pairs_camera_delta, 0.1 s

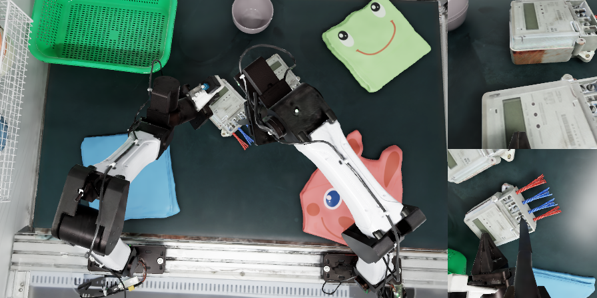R 69 -65 749, -17 -2 98, 20 98 6, 18. L -25 -135 903, 69 -38 62, 54 84 -9, 0. Camera 940, 0 -13 -99

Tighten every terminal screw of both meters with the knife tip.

R: position x=+6 y=+6 z=-31 rotation rx=+2.9 ry=-2.0 rz=-0.2 grip=-18 | L: position x=-3 y=+6 z=+8 rotation rx=-2.0 ry=-1.0 rz=-0.3
